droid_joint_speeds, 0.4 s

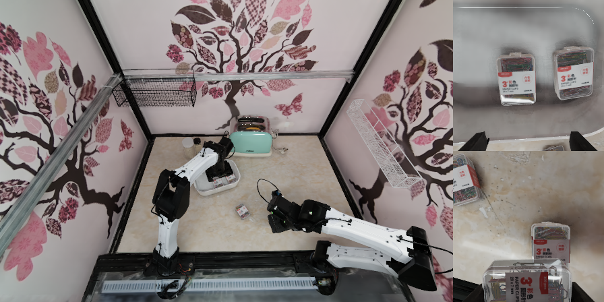R joints 59 60 46 -60 12 43, 135 -146 120, 31 11 -94, 26 -97 -3, 68. L joints -29 116 99 -66 -1 -48, 359 98 108, 11 -3 -99, 30 -95 6, 70. Camera -128 62 886, 65 0 -76, -2 -100 -1

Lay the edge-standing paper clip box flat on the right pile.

[0.01, 0.01, 0.01, -0.01, 0.01, 0.03, 0.39, 0.00, -0.01, -0.01, 0.00, 0.01, 0.01, 0.25]
